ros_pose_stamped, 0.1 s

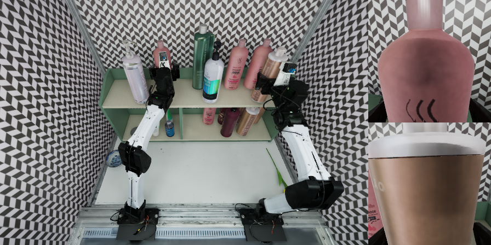R 480 -311 505, 99 0 12, 0 -100 -1, 93. L 581 175 500, 97 19 14, 19 -98 0, 94. Camera -110 65 899, 63 1 -78, 0 -100 -1
right_pose: {position: {x: 0.4800, y: -0.3111, z: 0.5052}, orientation: {x: -0.663, y: 0.002, z: -0.749, w: 0.004}}
right_gripper: {position: 0.0932}
left_pose: {position: {x: 0.5813, y: 0.1745, z: 0.5001}, orientation: {x: -0.654, y: -0.061, z: -0.750, w: 0.072}}
left_gripper: {position: 0.0936}

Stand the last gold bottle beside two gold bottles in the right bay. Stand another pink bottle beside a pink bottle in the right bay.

right_pose: {position: {x: 0.4863, y: -0.3098, z: 0.5052}, orientation: {x: -0.661, y: 0.003, z: -0.750, w: 0.004}}
right_gripper: {position: 0.0944}
left_pose: {position: {x: 0.5915, y: 0.1759, z: 0.4941}, orientation: {x: -0.659, y: -0.060, z: -0.747, w: 0.066}}
left_gripper: {position: 0.0944}
